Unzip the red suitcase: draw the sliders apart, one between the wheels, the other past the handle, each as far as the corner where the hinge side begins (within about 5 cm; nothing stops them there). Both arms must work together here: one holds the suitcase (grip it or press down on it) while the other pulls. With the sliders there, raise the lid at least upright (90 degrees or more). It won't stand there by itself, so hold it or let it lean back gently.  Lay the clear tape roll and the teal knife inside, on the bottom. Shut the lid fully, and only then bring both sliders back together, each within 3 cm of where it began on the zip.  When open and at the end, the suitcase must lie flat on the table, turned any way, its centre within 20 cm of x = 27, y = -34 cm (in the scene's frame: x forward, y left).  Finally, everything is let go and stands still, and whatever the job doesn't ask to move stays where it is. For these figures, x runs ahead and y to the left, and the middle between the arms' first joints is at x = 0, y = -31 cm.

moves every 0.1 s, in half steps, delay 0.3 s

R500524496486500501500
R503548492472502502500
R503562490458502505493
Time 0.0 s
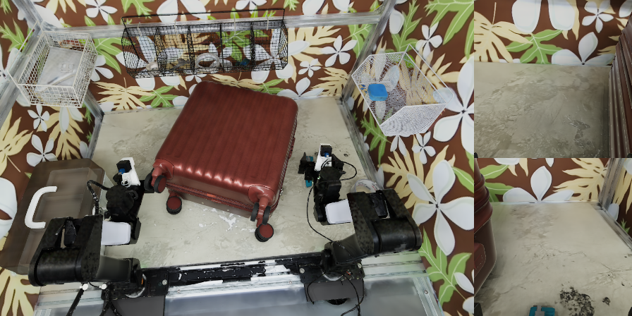C557 R573694378513521597599494488092 L418689365501515599600494500091

R501560490451504508493
R499544490445506512489
R499542484439508513492
R498530474435508515488
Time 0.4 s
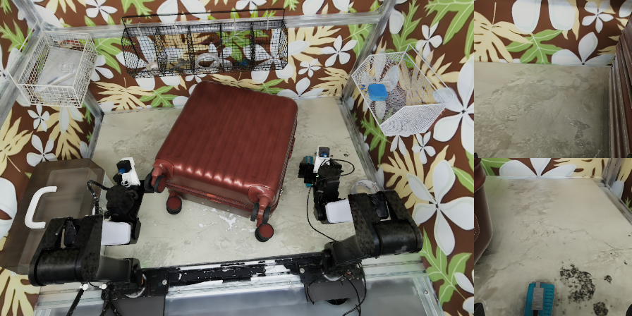C557 R573702377514537592599492488086 L418689365501515599600494500091

R499524462431508515491
R498510448429510514487
R501498438429512514492
R500484426429512514487
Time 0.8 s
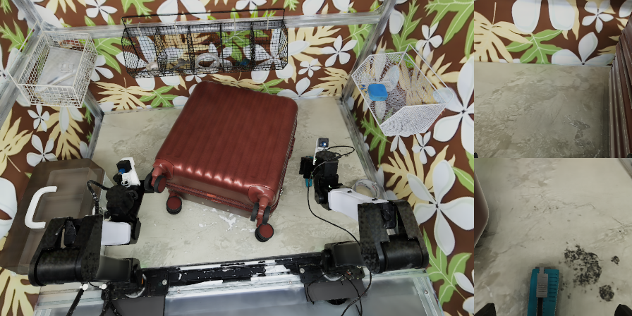C557 R572702378513559579599494487071 L418689365501515599600494500091

R499476416427512516491
R497464415428512516492
R492456417429514514500
R489462433437512513500
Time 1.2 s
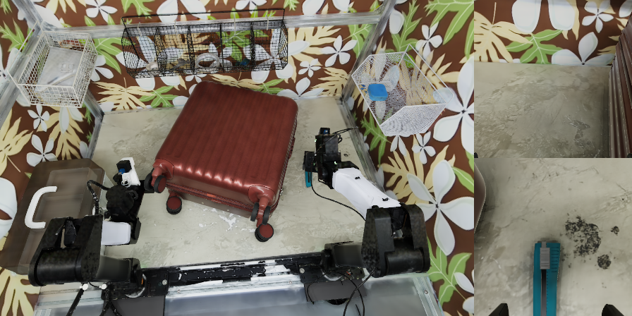C557 R572697374512580559599497484054 L418689365501515599600494500091

R488464447447510512500
R488472469465506507500
R491476491480504504500
R494488494488502503500
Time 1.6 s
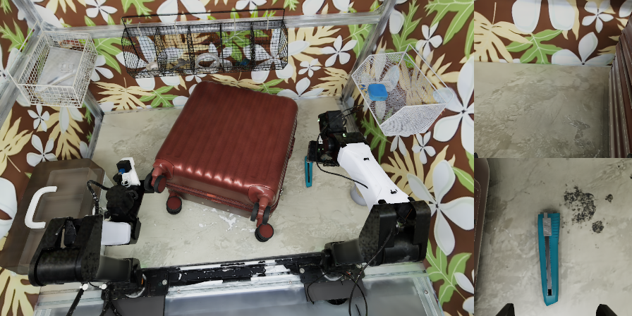C557 R570686370508592538598499480051 L418689365501515599600494500091

R497496492492502503500
R499500488492502501500
R499500488494502502500
R499498490494502502500
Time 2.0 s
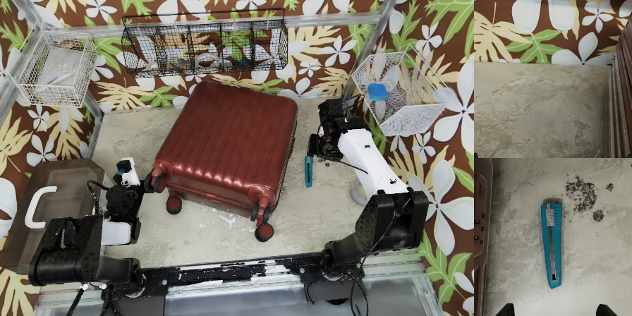C557 R569683370507594532598499479051 L418689365501515599600494500091

R499498492
R498498494
hold
hold
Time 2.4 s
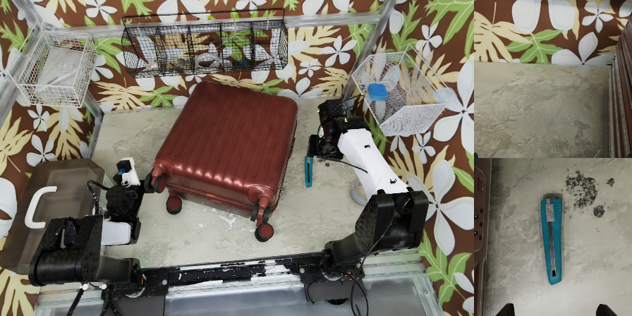C557 R569683369507595531598499479051 L418689365501515599600494500091

hold
hold
hold
hold
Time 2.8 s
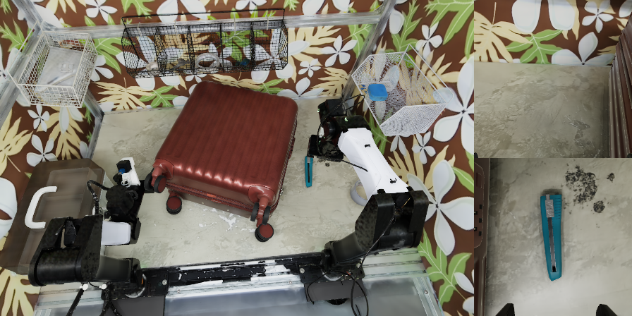C557 R569683368507595529598500478051 L418689365501515599600494500091

R499506516508498501500
R498514530512496501500
R497542540516494501500
R495570542516490499500
R497606536512488499500
R499618540512488499500
R501620538510490499500
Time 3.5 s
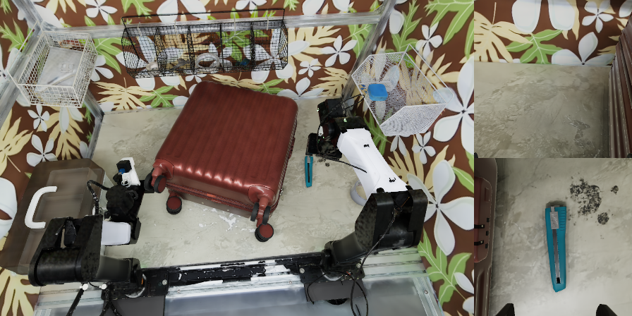C557 R569687372506594534598501479051 L418689365501515599600494500091

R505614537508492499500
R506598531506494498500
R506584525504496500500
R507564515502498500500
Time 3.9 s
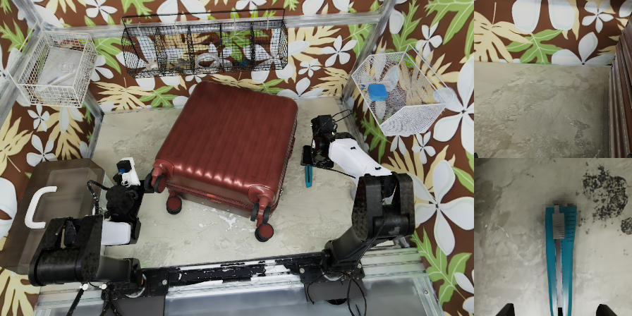C557 R568708374505595532599501483051 L418689365501515599600494500091

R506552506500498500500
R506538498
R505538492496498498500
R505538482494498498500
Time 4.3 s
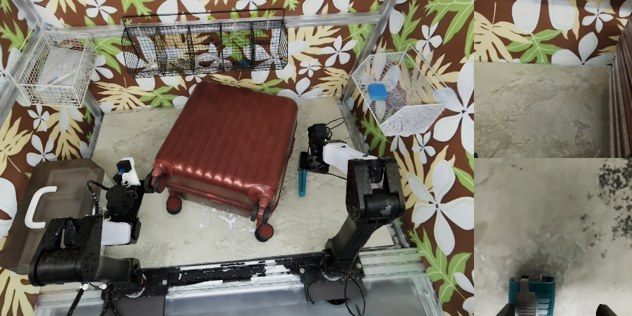C557 R569718377504595532599501483051 L418689365501515599600494500091

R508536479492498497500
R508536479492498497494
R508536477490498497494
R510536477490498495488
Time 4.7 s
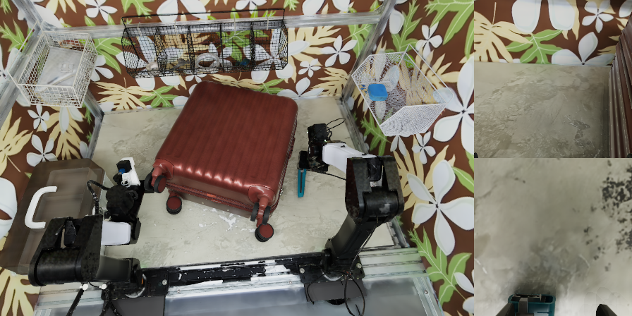C557 R569718379504594534599502484051 L418689365501515599600494500091

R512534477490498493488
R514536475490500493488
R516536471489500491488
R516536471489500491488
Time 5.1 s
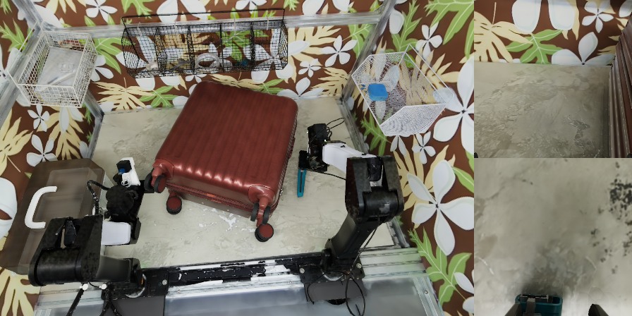C557 R568718379501594535599504485036 L418689365501515599600494500091

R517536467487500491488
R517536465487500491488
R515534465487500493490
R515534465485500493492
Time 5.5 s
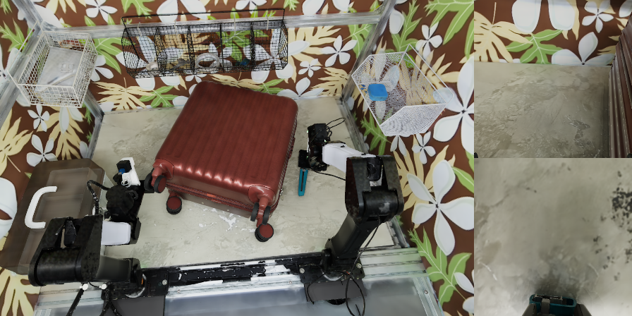C557 R568719380502593536599504485019 L418689365501515599600494500091

R515534463485502493493
R515534463485502493495
R515534463485502493495
R515534463485502493504
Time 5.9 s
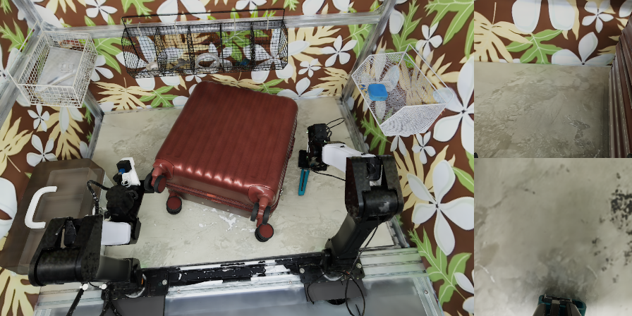C557 R568719381502593536599504485012 L418689365501515599600494500091

R515534463485502493500
R515532463485502493500
R515534463485502493500
R515534463485502493500
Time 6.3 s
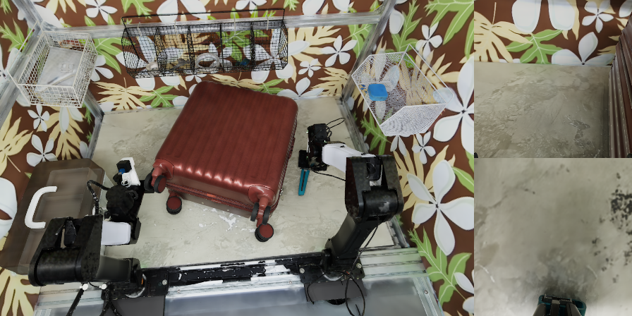C557 R568719381502593536599504485012 L418689365501515599600494500091

R515534463485502493500
R515534463485502493500
R515534463485502493500
R513530467486502495500
R510528471488500495500
R508522475488500497508
R506516478490500497500
R504506472490502497514
R503494468488502499507
R502472448484506497508
R501450432480510496500
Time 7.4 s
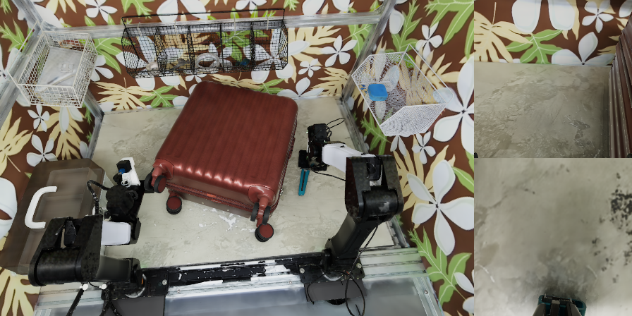C557 R568719381502593537599504485017 L418689365501515599600494500091

R497418413480516494515
R491390415484518495513
R482370418490520493519
R480366418494520494513
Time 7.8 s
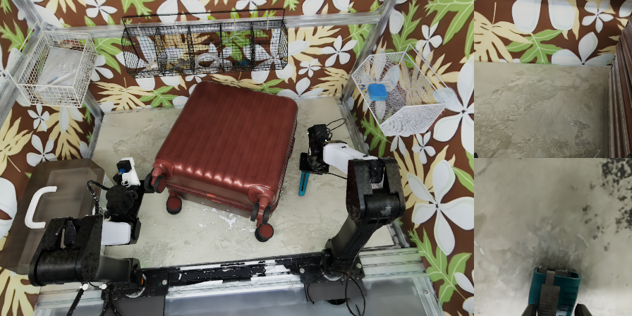C557 R569716372504596526598501481030 L418689365501515599600494500091

R480382428498518494508
R481396440500514496500
R485420465506508498500
R485436485510504499500
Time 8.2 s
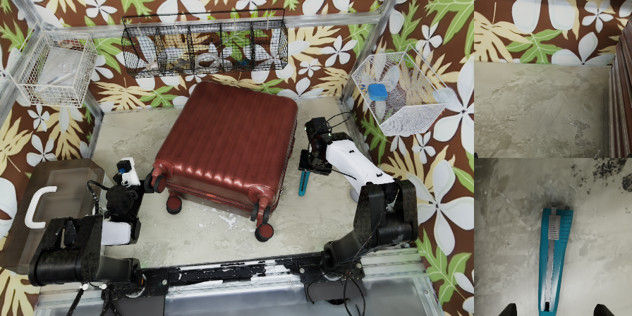C557 R564696363508597525597499475049 L418689365501515599600494500091

R493456491510502499500
R496468496508502499500
R502474498508502499500
R502474500508502501500
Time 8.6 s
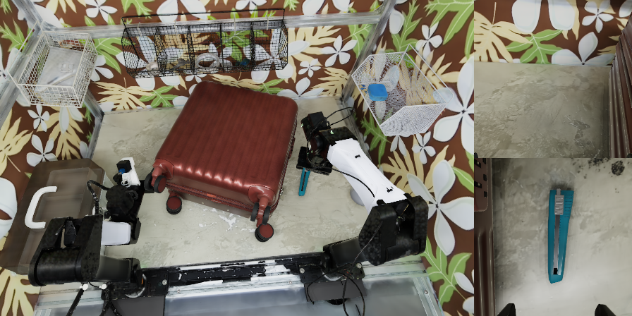C557 R561688359508596526596499473050 L418689365501515599600494500091

R500474502510500501500
R500474502510500501500
R500476502510500501500
R500484502506500500500
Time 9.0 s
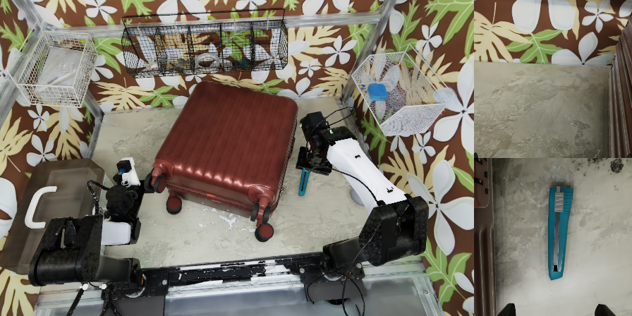C557 R561687359509596525596498472050 L418689365501515599600494500091

R500494502
hold
hold
hold
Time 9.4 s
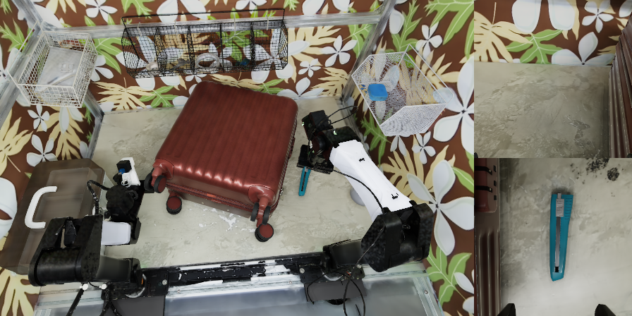C557 R561684359508595530596500472050 L418689365501515599600494500091

R497510512504502500500
R496518526510502503500
R495544536514504503500
R499572540516504503500
R503606538512506503500
R507620541510506503500
R509624541506506502500
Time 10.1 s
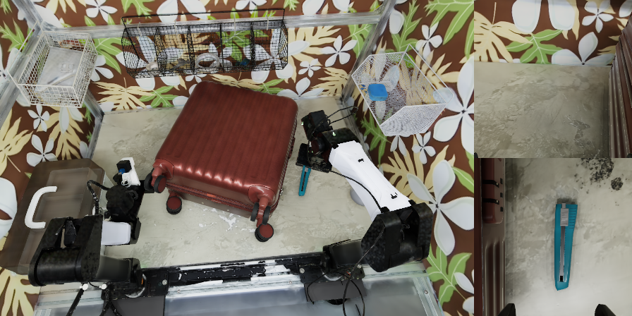C557 R560688362508594534596502472050 L418689365501515599600494500091

R513620537506506500500
R514604531504504500500
R514592523502502500500
R513572515500502500500
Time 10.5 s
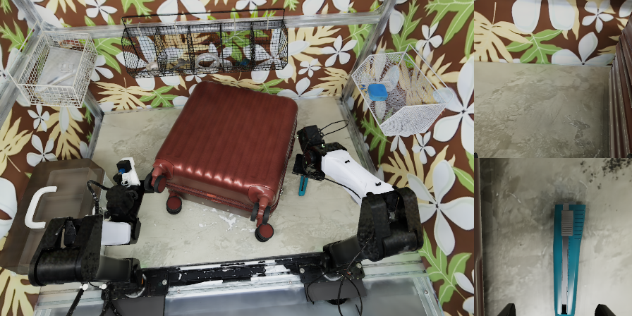C557 R561707364509594532595501470050 L418689365501515599600494500091

R513560507498500500500
R510546499496500500500
R511538493
R509532489494500500500
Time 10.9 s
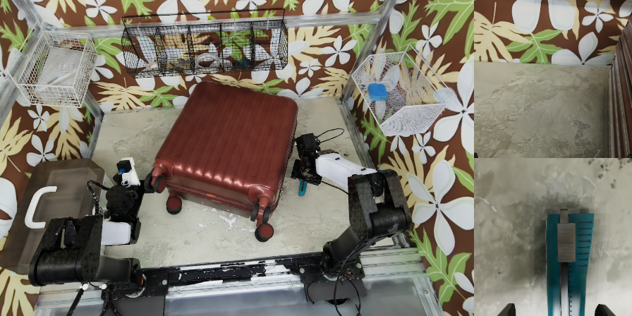C557 R563718367510594532595501468050 L418689365501515599600494500091

R509528487492500499500
R509526487492500499494
R509524487494500500494
R507522489494500500488
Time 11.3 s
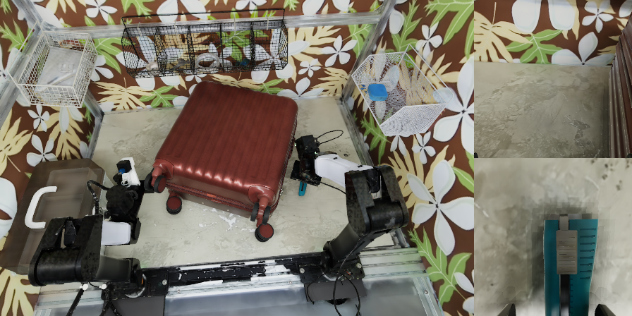C557 R563720367510594531595501468050 L418689365501515599600494500091

R507522489494500500488
R505520488494498500488
R503514490496498500488
R500506496498498502488
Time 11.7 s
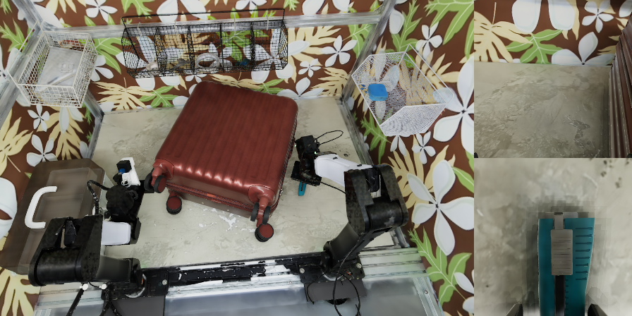C557 R564721367511595530594500467035 L418689365501515599600494500091

R500506494498500502488
R500506494498500502494
R500506494498500500494
R500506494498500500494
